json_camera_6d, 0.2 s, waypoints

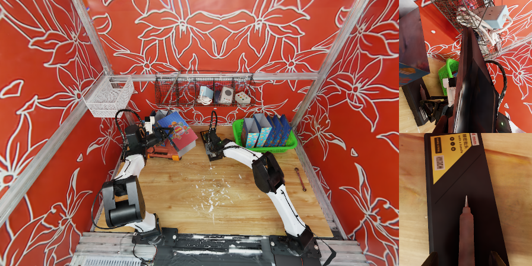R 81 90 1039, -5 5 100, 99 -10 6, 50. L -145 -10 835, 77 -42 49, 36 -35 -87, 30. Camera 881, -2 -67 -74
{"right": {"position": [0.081, 0.090, 1.039], "rotation": [-0.103, -0.994, 0.045, 0.993, -0.100, 0.057], "gripper": 0.050}, "left": {"position": [-0.145, -0.010, 0.835], "rotation": [-0.534, -0.838, 0.114, 0.358, -0.346, -0.867], "gripper": 0.030}}

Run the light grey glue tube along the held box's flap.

{"right": {"position": [0.080, 0.094, 1.048], "rotation": [-0.102, -0.994, 0.039, 0.993, -0.099, 0.066], "gripper": 0.050}, "left": {"position": [-0.145, -0.010, 0.834], "rotation": [-0.529, -0.841, 0.115, 0.366, -0.348, -0.863], "gripper": 0.027}}
